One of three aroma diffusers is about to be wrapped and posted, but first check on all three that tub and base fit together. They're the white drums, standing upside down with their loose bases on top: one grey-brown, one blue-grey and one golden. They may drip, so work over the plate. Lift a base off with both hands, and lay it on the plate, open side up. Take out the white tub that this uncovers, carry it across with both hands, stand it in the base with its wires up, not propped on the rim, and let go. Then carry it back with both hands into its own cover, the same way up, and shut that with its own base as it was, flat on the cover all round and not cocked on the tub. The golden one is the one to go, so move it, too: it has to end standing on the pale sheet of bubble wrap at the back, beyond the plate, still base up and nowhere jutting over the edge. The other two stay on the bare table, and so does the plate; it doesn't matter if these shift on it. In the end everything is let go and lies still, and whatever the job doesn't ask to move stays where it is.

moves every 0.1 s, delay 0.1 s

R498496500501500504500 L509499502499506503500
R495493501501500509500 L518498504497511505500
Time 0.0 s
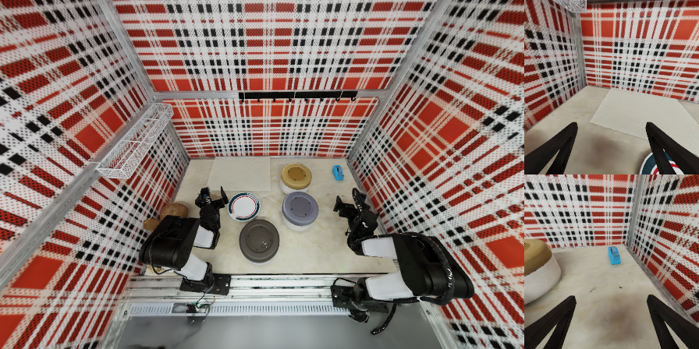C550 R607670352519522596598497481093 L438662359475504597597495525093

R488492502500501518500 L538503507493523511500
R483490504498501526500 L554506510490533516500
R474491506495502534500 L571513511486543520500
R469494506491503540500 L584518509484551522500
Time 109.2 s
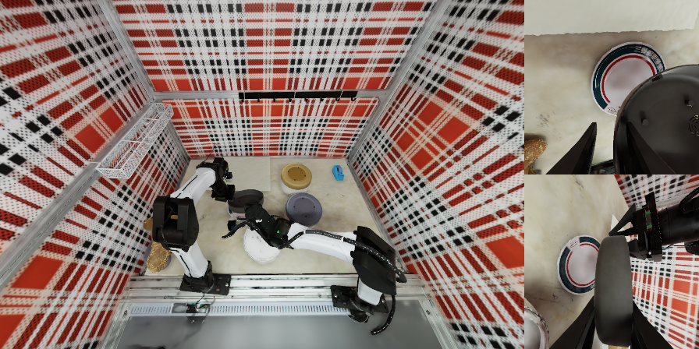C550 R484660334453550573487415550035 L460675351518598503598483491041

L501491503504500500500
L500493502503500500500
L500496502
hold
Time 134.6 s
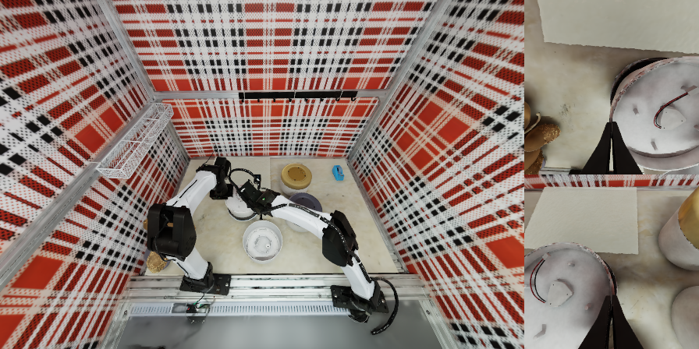C550 R495671354494575565600502507003 L455671353497599516600502505003

L502500502
L502500502
L502500501
L502499501
L502499501
L502499501
hold
R500505501 L501505501
R500511501 L501511501
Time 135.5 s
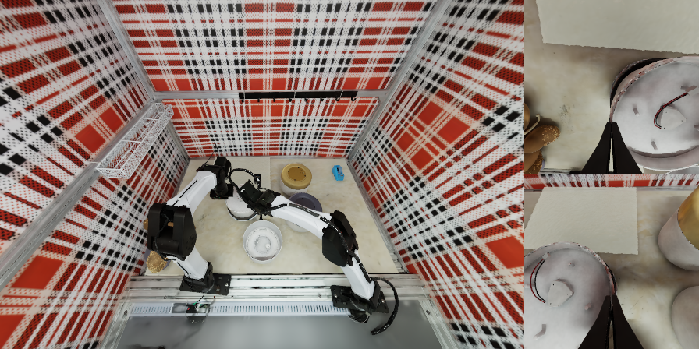C550 R495671354494575566600502507003 L455672353497599516600502505003

R500511500 L501511501
R499508500 L501507500
R499504501500501501521 L500502500500499500522
R499502500500500500521 L499501499500499501522
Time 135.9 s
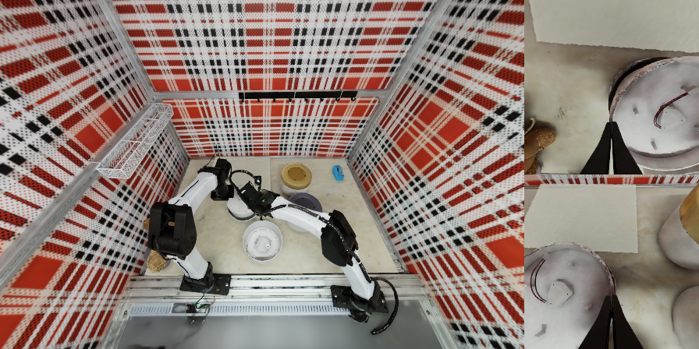C550 R495673354494575566600502507006 L455674353498599516600501504005

R499497500500501501516 L499495499500498500516
R499491499 L499489498499496500500
R499485500 L499483499500495500500
R498478501 L499477501501494500500
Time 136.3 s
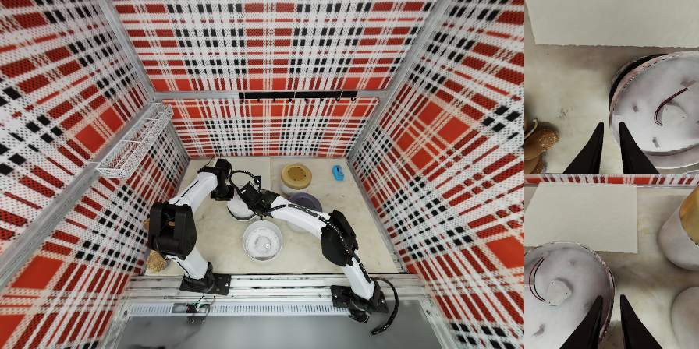C550 R496674354495576565600500508023 L455674352498599515600502500023

R496478502501501503500 L499481502501494499500
R497484502501501503500 L498486500501494499500
R499492500 L498491499500494500500
R499493500 L500492499501494500500
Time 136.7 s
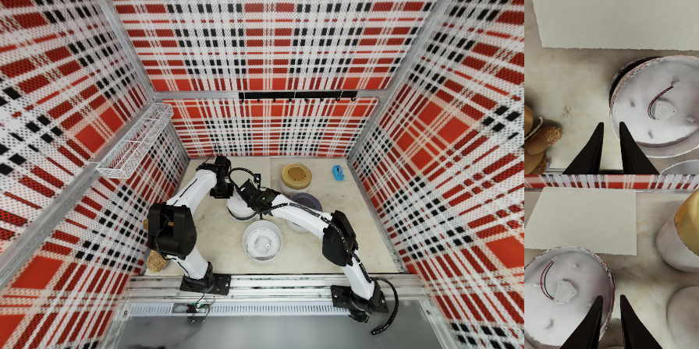C550 R495670354495575565600500508023 L455670353498599515600502500023

R498493500 L500492501501494499500
R498492501501502503500 L499492502502494499500
R498492501501502503500 L499493502502494499500
R497493501501501503500 L500495501501495500500
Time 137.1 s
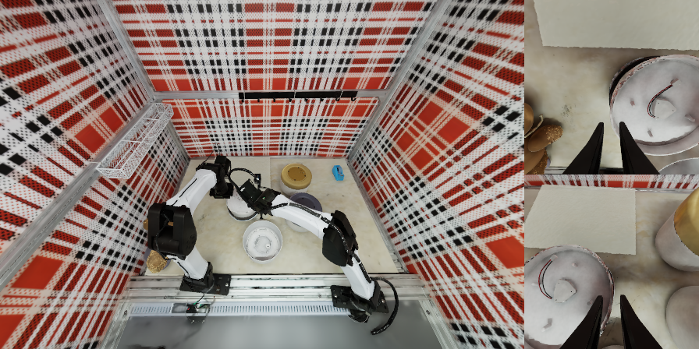C550 R496670354495576565600500508023 L455670353498599515600502501023

R498494501 L499496500501497500500
R499496500 L499496501
R499497500 L499498500
R499497500 L499498500
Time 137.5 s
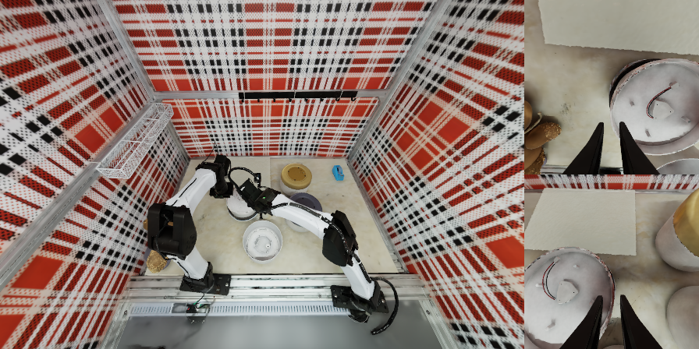C550 R495669354495575565600501507023 L455669353498599515600501505023

R499497500 L499498500
R499497500 L499498500
R499497500
R499497500
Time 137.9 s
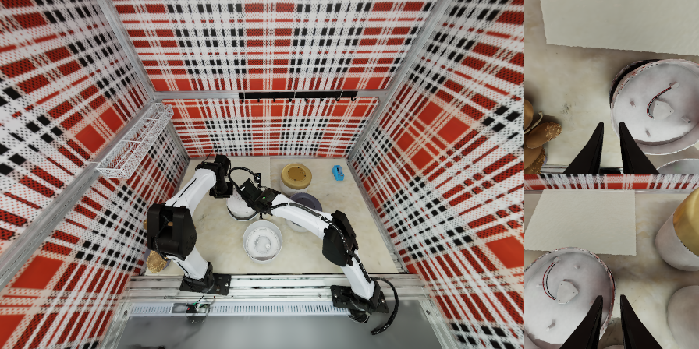C550 R495669354495575565600501507023 L455669353498599516600502505023

R499497500
R499497500
R499497500
R499497500
R499498500
R499498500
R499498500
R499498500
R499498500
R500501502500500499500 L501503501
R501504504 L501506502499501498500
R502510505499500498500 L500513502
R503519506 L501520503
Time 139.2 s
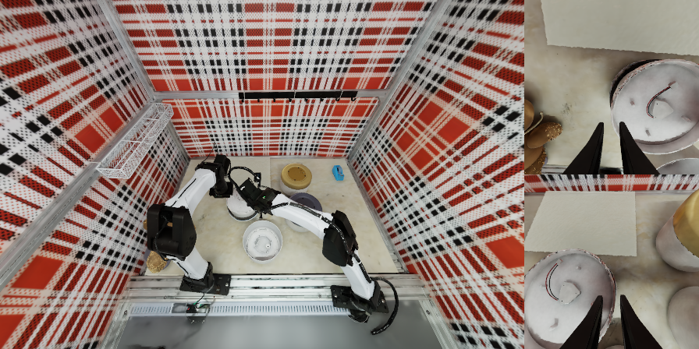C550 R495668354494575566600502507023 L455668353498599516600502505023

R503523505498500497500 L501524501
R503527503498500497500 L501525499
R503528500497500496500 L501519500
R503529498497499495500 L501514501
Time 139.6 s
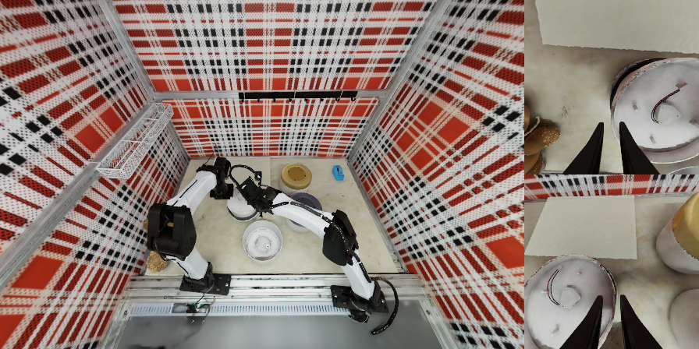C550 R495668356493574567600504506023 L455672353498599517600502504023

R503526498496499495500 L501511501
R504526498496499495500 L501511500
R504526498496499495500 L501511499497499499500
R504526498496499495500 L501510498497499499500
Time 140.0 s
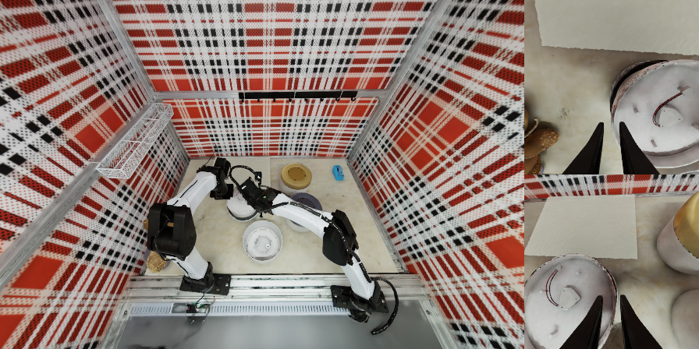C550 R495669356493574567600504506023 L455673354498598518600501504023

R503524498496499495500 L501509499497499499500
R503520498497500496500 L501506499
R502512499498500497500 L501503499
R501504499
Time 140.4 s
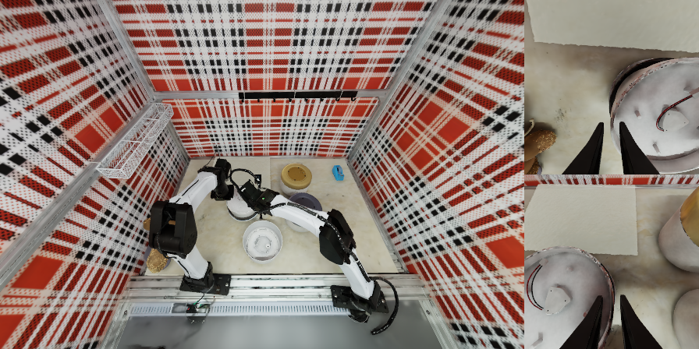C550 R496674356495576565600501506023 L455675353499599515600501504023

R500498500
R500497500
R500497500
R500497500
R500497500
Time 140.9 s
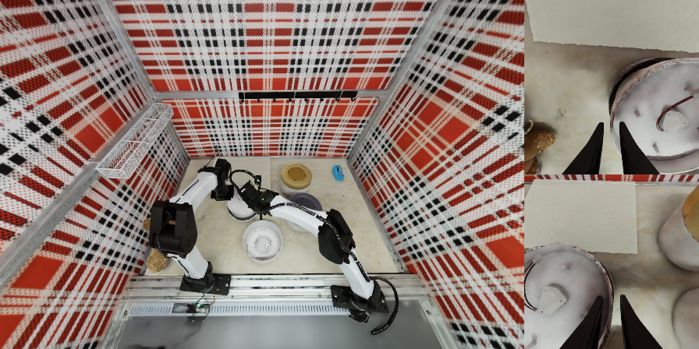C550 R496675356496576565600500506023 L455675353499599515600501504023

R500497501
R499496501
R499497501
R499497501
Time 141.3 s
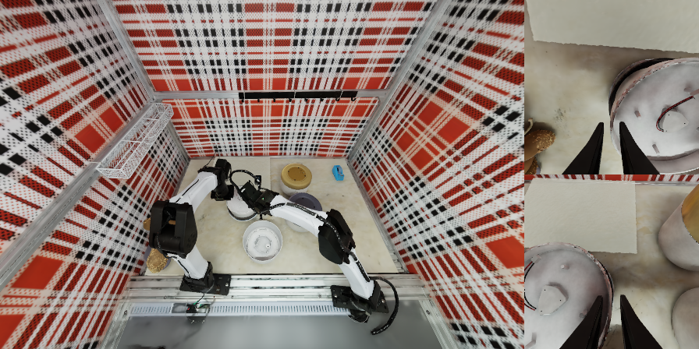C550 R496675355496576564600500506023 L455675353499599515600500505023

hold
hold
R500500500500500500476 L500500500500501500477
R500500500500500500476 L499500500500501500477
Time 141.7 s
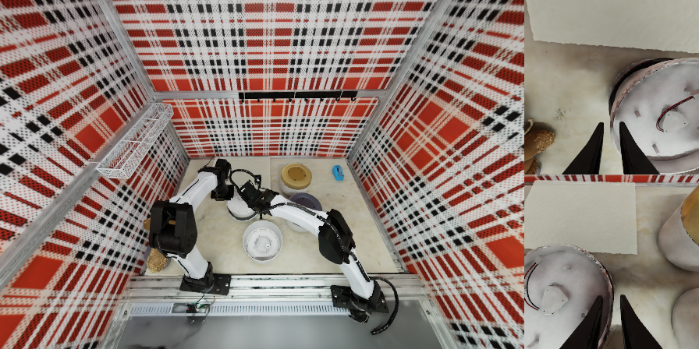C550 R496675356496576565600500506016 L455675353499599515600500505016

R500500500500500500492 L500500500500501500491
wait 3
R502491499 L499490498499501501497
R502481498499500499497 L500481496498500500497
R501471498 L500471498499500500497
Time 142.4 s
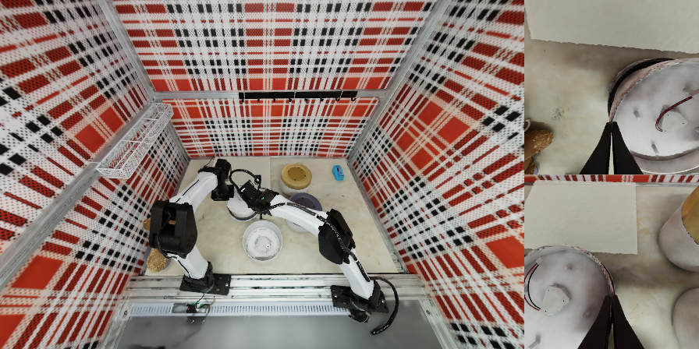C550 R496674355496576564600500506004 L456675353500599515600499505004

R500464500501500500497 L500464501501500500497
R500474500 L499473500
R500484500 L499483499
R500491500 L499489499
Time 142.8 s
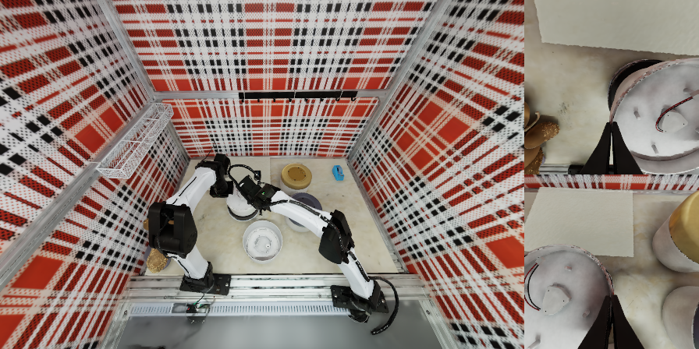C550 R496667356497577564600499506004 L456668353500599514600499506004

R499491500 L499490501
R499491500 L499490501
R499491500 L499490501
R500492500 L499491501
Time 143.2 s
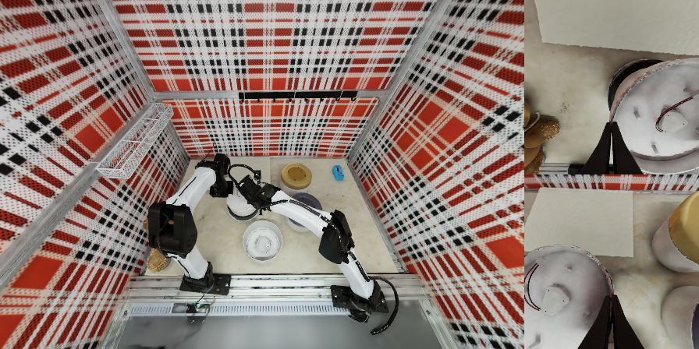C550 R496667356497577564600499506004 L456668353500599514600499506004

R500493500 L499492501
R501495500 L500493501
R501495500 L500494500
R501495500 L500495500
